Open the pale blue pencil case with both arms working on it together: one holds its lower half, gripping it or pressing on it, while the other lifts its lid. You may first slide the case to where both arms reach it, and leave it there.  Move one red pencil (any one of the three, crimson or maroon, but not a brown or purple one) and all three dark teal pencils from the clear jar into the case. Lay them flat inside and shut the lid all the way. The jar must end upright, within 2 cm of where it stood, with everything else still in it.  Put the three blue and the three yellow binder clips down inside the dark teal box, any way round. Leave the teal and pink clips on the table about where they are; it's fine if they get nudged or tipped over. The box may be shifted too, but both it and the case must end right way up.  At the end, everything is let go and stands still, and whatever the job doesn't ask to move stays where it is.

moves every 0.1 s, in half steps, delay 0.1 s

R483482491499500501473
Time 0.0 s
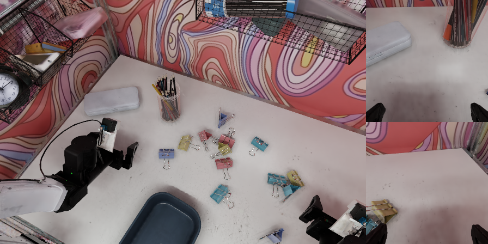C558 R600659284550537578584501446094 L452664338533549581592501461093

R467464481499500501473
R469464490492508512486
R477474502487514525500
R491500514476520536500
R495510515472524541500
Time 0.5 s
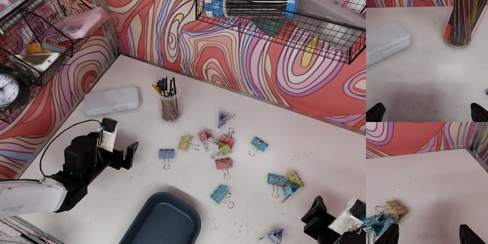C558 R595653285548542577584504445067 L452664338533549581592501461093

R491512514471524542500
R487514512470524544500
R485520513467524544500
R484528515462524545500
R481532512462524545500
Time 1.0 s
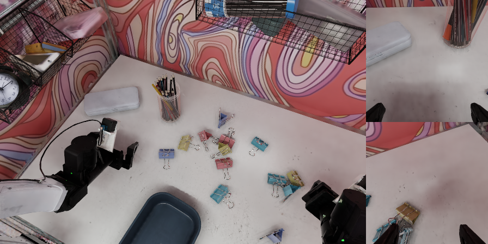C558 R594651293544562565574516435067 L452664338533549581592501461093

R478528512464522546500
R474526507465522545500
R471524507467522546500
R471524504467520546500
R470526503465520548500
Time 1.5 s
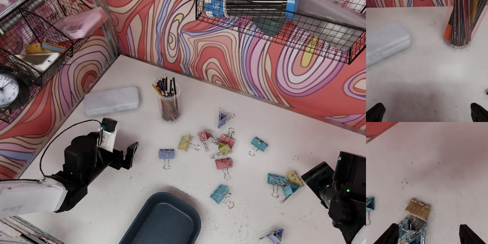C558 R593652300532582548560521423067 L452664338533549581592501461093

R472526499464520546500
R475526496464520546500
R475528493467520544500
R478530488468518539500
R482530484471516534500
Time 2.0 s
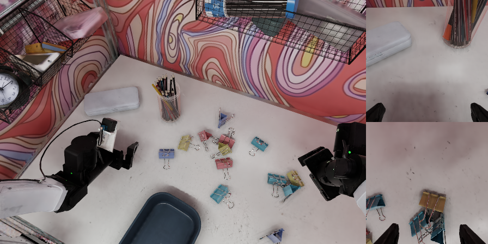C558 R589655307513594533547523415067 L452664338533549581592501461093

R485524481476512524500
R488520481479512522500
R490518482481512520500
R494520487481512520500
R495524486481512520500
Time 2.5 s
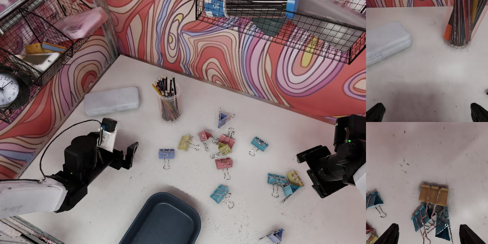C558 R586658307501597523539521410067 L452664338533549581592501461093

R495524483482510519500
R495516483485508513500
R495508483488506511500
R498504486491504505500
R499504487493504504500
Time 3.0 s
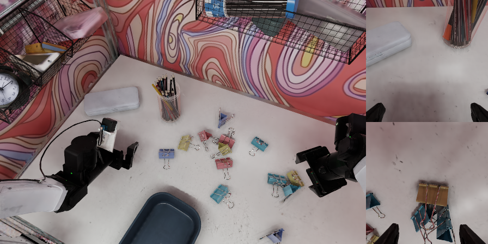C558 R586661307494598518534519408067 L452664338533549581592501461093

R502506487491504502500
R502504490494502503500
R502504493
R500502494
hold
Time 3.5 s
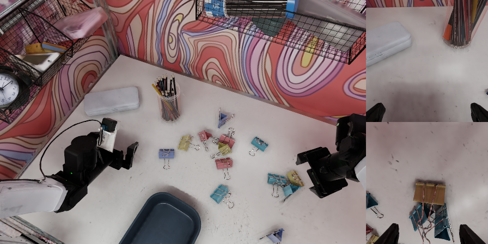C558 R586661306493599516532517407067 L452664338533549581592501461093

hold
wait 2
R498526507500504500500
R498546513500506500500
R498548510499506499500
R497554508
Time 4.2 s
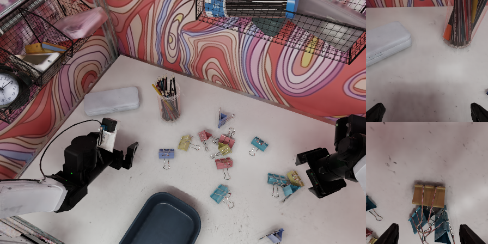C558 R586664306493599515531517406067 L452664338533549581592501461093

R497548508
R498542510
R498532507
R497530506
R496526504
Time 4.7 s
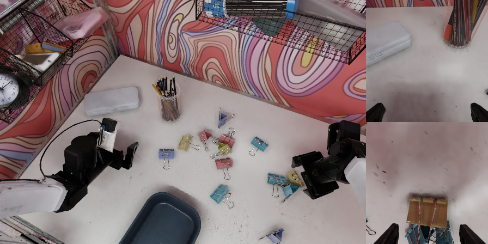C558 R587671307493599515529516406067 L452664338533549581592501461093

R494528503
R493532501
R493532501
R493532501
R493526501
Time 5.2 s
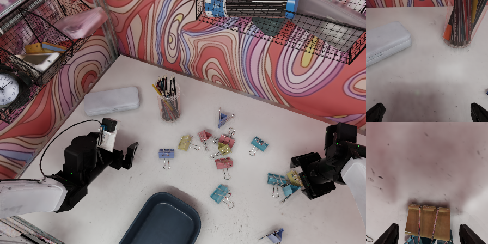C558 R587674308493599516528517406067 L452664338533549581592501461093

R492520500
R492514500
R492512497
R492512497
R492512497
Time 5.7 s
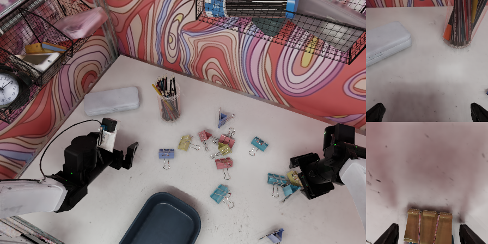C558 R587676309493599516528517406067 L452664338533549581592501461093

R493508498
R496504498
hold
hold
hold
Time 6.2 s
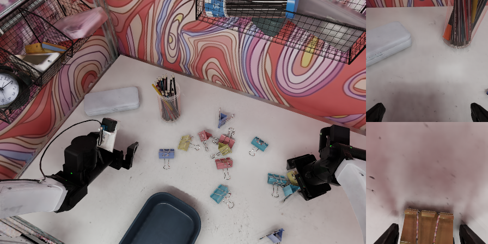C558 R586677308494599515529516406067 L452664338533549581592501461093

hold
R501498501501500501472
R500498500501500501472
R500498500501500501487
R500498500501500501489
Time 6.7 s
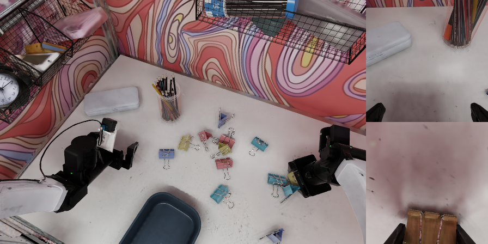C558 R586677308494599515529516406052 L452664338533549581592501461093

R500498500499500501489
R500498500501500501489
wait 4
R521498508
R545496514
R546468518503500500490
R543442515506500497490
R515398502512498495490
R494368497517496495490
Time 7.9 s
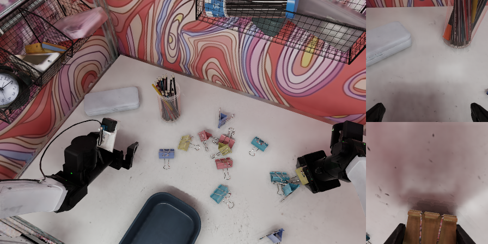C558 R592674311494598518527518406052 L452664338533549581592501461093

R465374483514494495490
R440386476514492495490
R419418468510490496490
R437452478506494497490
R443468482503496497490
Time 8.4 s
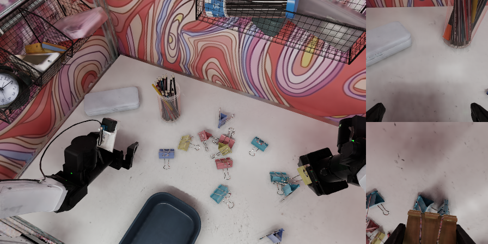C558 R583659305494598521531522408052 L452664338533549581592501461093

R444472480504498496490
R432470470506498495490
R443462482509498495490
R443456487512498495490
R445462487513500494490
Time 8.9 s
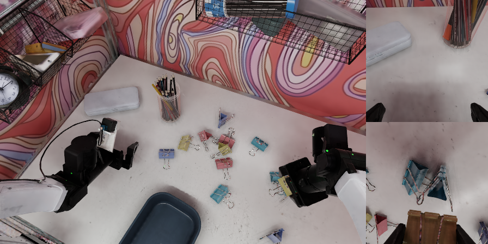C558 R570659299492598517535519408052 L452664338533549581592501461093

R435468473509500495490
R446468482509500495490
R445466487509500495490
R446468485509502495490
R435472473507500493490
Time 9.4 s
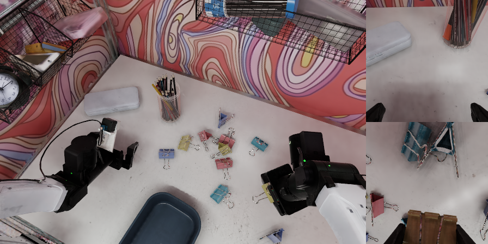C558 R557658293491598517538519409052 L452664338533549581592501461093

R446472479509500495490
R447470480509500495490
R446470482509502495490
R436474474507502496490
R446474479507500496490
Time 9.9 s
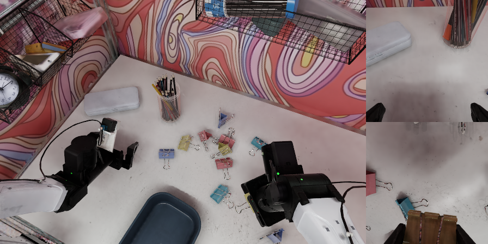C558 R543658287492598516541518410052 L452664338533549581592501461093

R446474479507502496490
R446474479507502496490
R433474471507502496490
R446474479507502496490
R447474478507502496490
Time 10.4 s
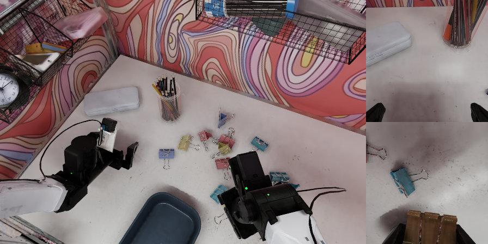C558 R529657280491599515544517412052 L452664338533549581592501461093

R446476476507504496490
R438476470507502496490
R447476475506502497490
R449476476506502497490
R447476475506504497490
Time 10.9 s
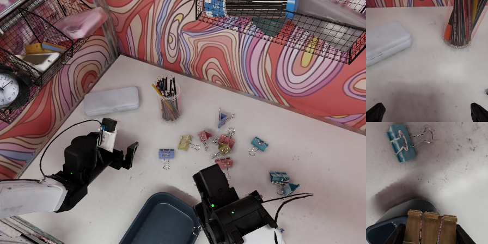C558 R515657274491599514547517413052 L452664338533549581592501461093

R436476471506502497490
R446476476506502497490
R447476478506502497490
R444476480506504497490
R433474480506502497490
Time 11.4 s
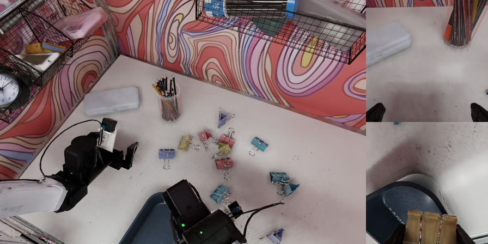C558 R503657267491599513549516414052 L452664338533549581592501461093

R443478484
R444490483
R443498479502504496490
R436498477503502494490
R442494480
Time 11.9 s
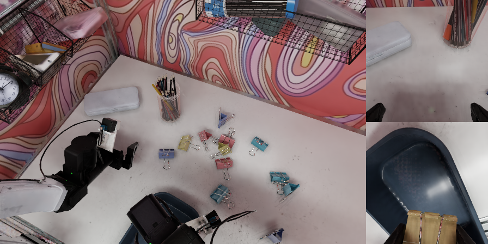C558 R490656261490599513551517416052 L452664338533549581592501461093

R453492486504502496490
R464492493503504494490
R465494494503504494490
R468496491
R475496493503502494490
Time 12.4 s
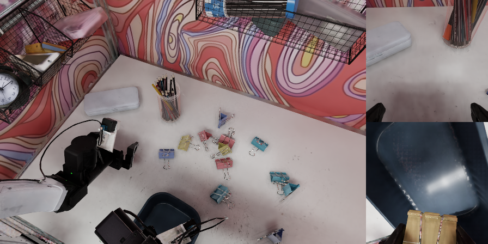C558 R479657257489599512552516416052 L452664338533549581592501461093

R482494498
R483492502
R484492501
R483492499504500496490
R485492498
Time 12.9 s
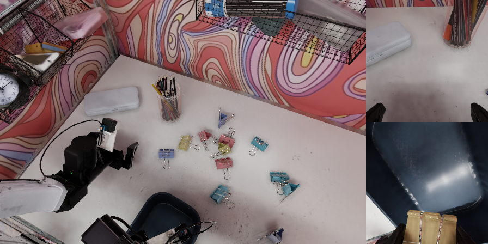C558 R475657255490599512552516416052 L452664338533549581592501461093

R489492502
R493492504
R497492506
R498492507
R498492507
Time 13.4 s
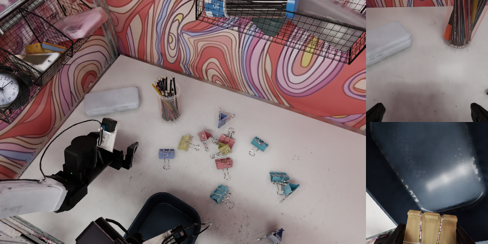C558 R474658254490599512553516416052 L452664338533549581592501461093

R498492507
R498492504
R501496501
hold
hold
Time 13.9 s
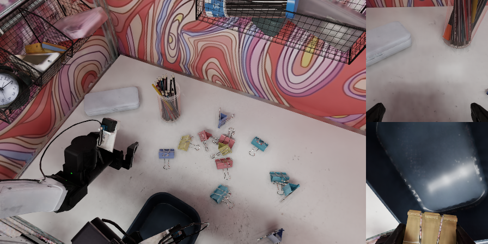C558 R473657255491599514553516417052 L452664338533549581592501461093

hold
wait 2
R499530501
R499554501
R500572500
R501560499
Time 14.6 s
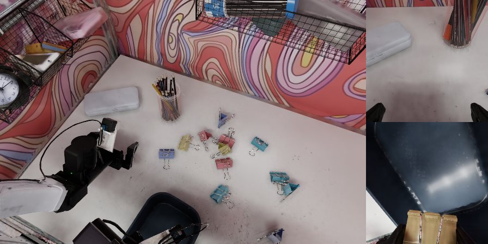C558 R474660255492599514553516417052 L452664338533549581592501461093

R499548501
R494538503
R497540500
R501540499
R501536499
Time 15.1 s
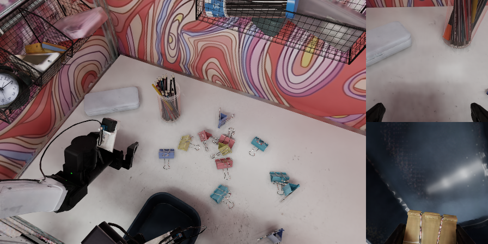C558 R474668255492599514553516416052 L452664338533549581592501461093

R501532499
R501530499
R503530497
R504532496
R504526496
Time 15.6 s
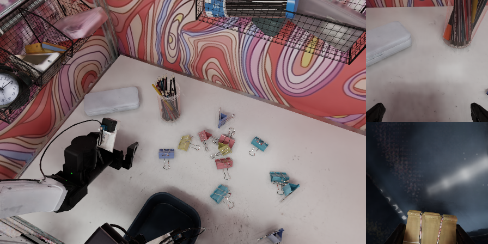C558 R473672255492599514553517417052 L452664338533549581592501461093

R504520496
R504514496
R506512495
R506512495
R507512493
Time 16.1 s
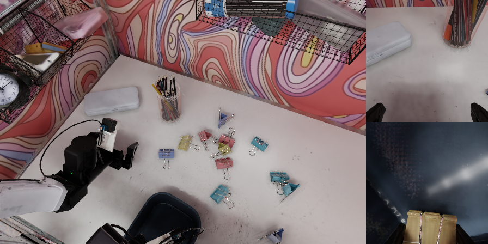C558 R473674255491599514552517417052 L452664338533549581592501461093

R506510495
R503506497
hold
hold
hold
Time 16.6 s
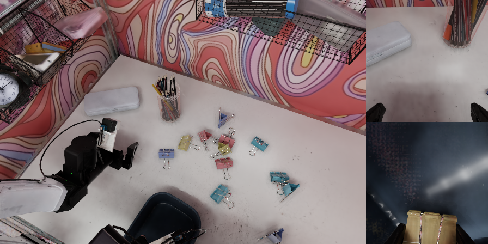C558 R474675255492599514553516417052 L452664338533549581592501461093

hold
hold
R501498499499500501514
R501494499499500501514
R501448499499500501510
R501400499
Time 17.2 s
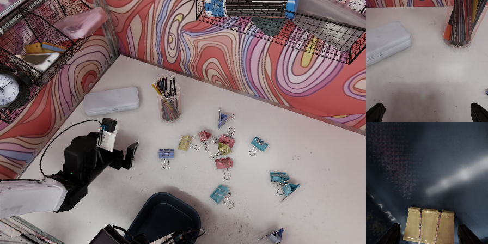C558 R474675255492599514553516416064 L452664338533549581592501461093

R515374502500492500500
R531360507503486503500
R556390503501470501500
R575424505499458499500
R586456506497448494500
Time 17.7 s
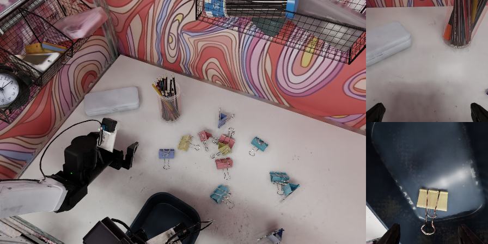C558 R478659256491599514558516420064 L452664338533549581592501461093

R591476502496442493500
R592482500497438494500
R588478504500436497500
R585474507503436500500
R580474508503434500500
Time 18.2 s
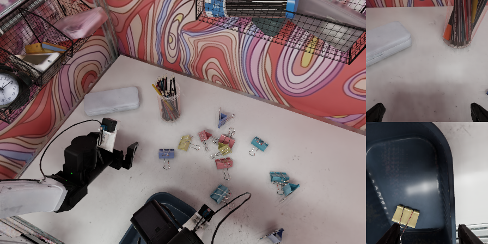C558 R497658258494599508579510440064 L452664338533549581592501461093

R582476507503434500500
R582478507503432500500
R583478506501432501500
R582478504501432501500
R580480505503432500500
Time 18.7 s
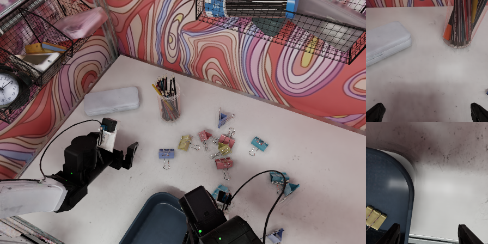C558 R515657261494600504595507469064 L452664338533549581592501461093

R581480503503432500500
R581480503503432500500
R582480504503432500500
R580480505503432500500
R580480505503432500500
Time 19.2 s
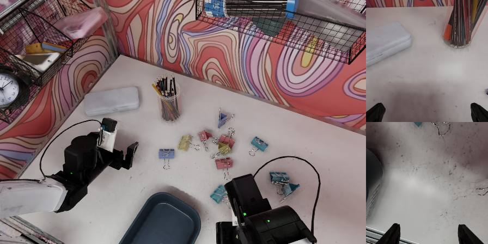C558 R533657264495600501600505503064 L452664338533549581592501461093

R580480505501432499500
R582480507503432497500
R576482509504432499500
R573484515504432499500
R547484514504448499500
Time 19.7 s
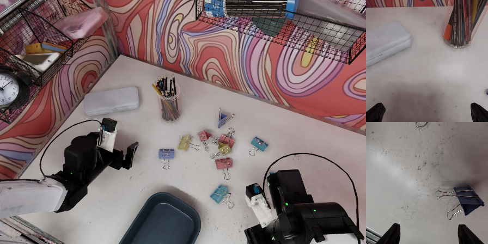C558 R550657265496600498593504536064 L452664338533549581592501461093

R540492515503448497500
R536496510503450497500
R532496512501458499500
R528502513503466500500
R521506514504470499500
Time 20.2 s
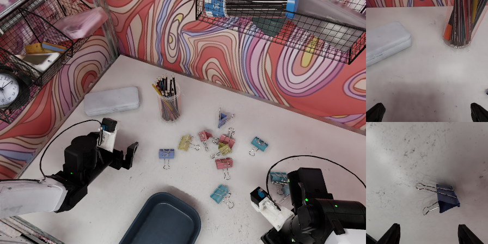C558 R558658266499600497580503560064 L452664338533549581592501461093

R515508513506474500500
R514510512504478502500
R511514506501482501500
R511516503501482501500
R510516502501484501500
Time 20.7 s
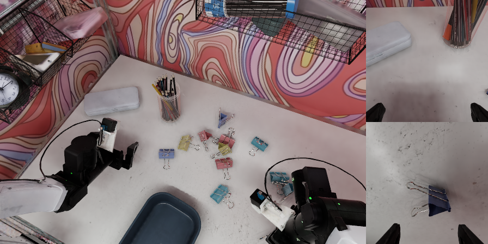C558 R561660267500600498572501569064 L452664338533549581592501461093

R510512502501486501500
R508508503501490501500
R506504503501492501500
hold
hold
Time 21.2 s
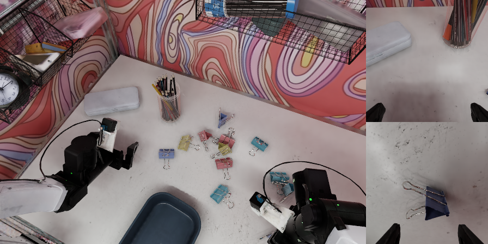C558 R562662268501600499568500574064 L452664338533549581592501461093

hold
hold
hold
hold
hold
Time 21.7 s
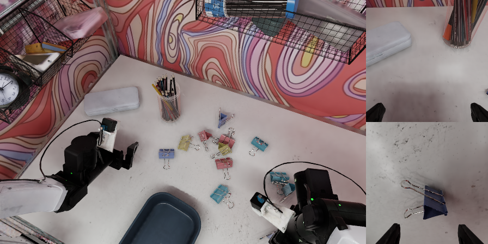C558 R563662268501600499567500575064 L452664338533549581592501461093

R496500498
R496500498
R498514507499506501483
R501526513499510501483
R503532519499512501491
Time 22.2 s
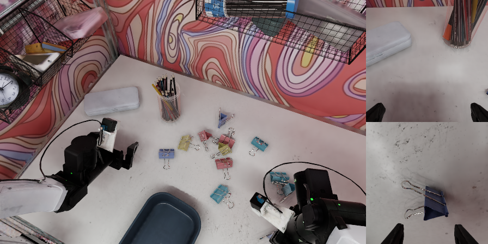C558 R563663268500600498566501575052 L452664338533549581592501461093

R503524519503512500500
R502516517506510500500
R501514513506508500500
R501516510503506500500
R501518507
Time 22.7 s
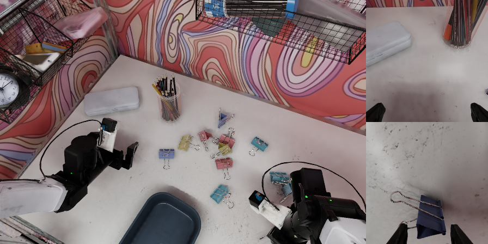C558 R563668270500600497569502572048 L452664338533549581592501461093

R500518506
R500518506
R501512507
R501506507
R501500507504504499500
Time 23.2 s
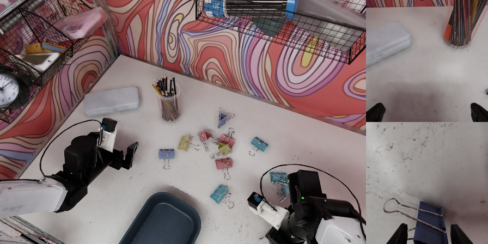C558 R563672270500600497569503572048 L452664338533549581592501461093

R500500506
hold
R500498503
R500496503
R500496503
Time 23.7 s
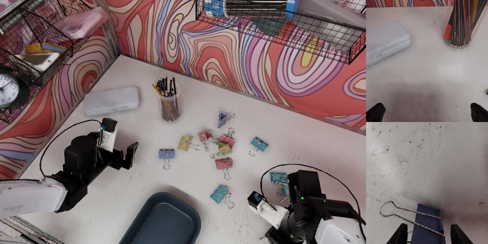C558 R563672270500600498570502571048 L452664338533549581592501461093

R499496501
R499496501
R499496501
R501496501
R501496501
R501496501
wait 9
R500498500500500500473
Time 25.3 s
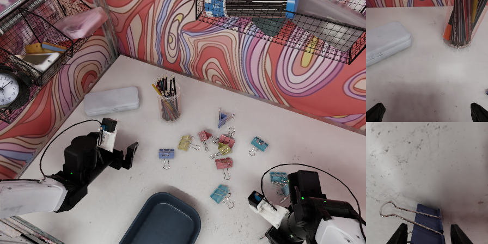C558 R563672270500600498571501571048 L452664338533549581592501461093

R500500500500500500473
R500500500500500500486
R500500500500500500491
R500500500500500500491
R500500500500500500491
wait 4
R500452500
R500404500
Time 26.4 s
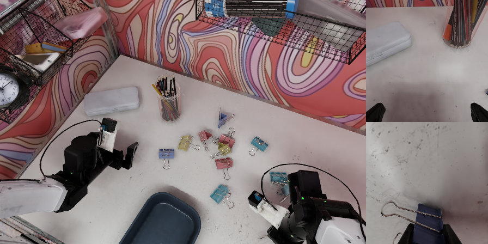C558 R563672270500600498571501571030 L452664338533549581592501461093

R481370503
R460362501
R431414487493500501490
R412464477486502502490
R408498478483504502490
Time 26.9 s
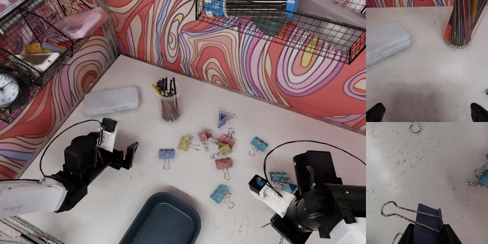C558 R557650274500600504569497572030 L452664338533549581592501461093

R437504487487508501490
R436504501493510501490
R429510505494510500490
R413512508494508500490
R430512506494506500490
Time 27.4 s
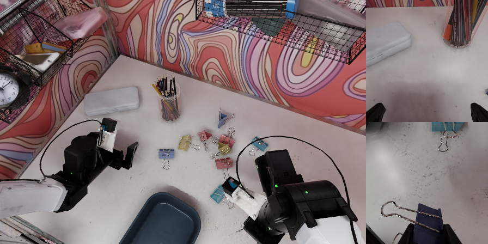C558 R542648272500600501569499573030 L452664338533549581592501461093

R434512508494508500490
R430512509494508500490
R416512511494508500490
R429514508494506500490
R432516505493508498490
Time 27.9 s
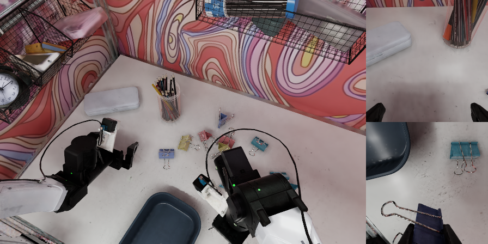C558 R526648274500600501568499573030 L452664338533549581592501461093

R429516505493508498490
R419516509494508500490
R429518505494506500490
R440522503493506498490
R450524502493508498490
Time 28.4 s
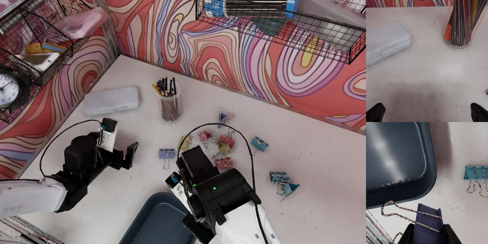C558 R512648275500600502569499573030 L452664338533549581592501461093

R452524503493506498490
R456524502493504498490
R463524501494504500490
R470522503494504500490
R472522501494504500490
